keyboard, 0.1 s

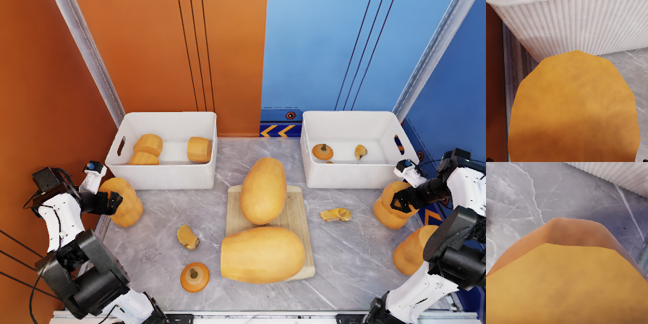R 524 743 466, -12 95 30, 93 0 37, 93. L -440 712 462, 8 77 63, 99 3 -16, 93. Camera 873, 0 76 65, 100 1 0

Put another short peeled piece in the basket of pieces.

R> x1 L> d1 f2 w2
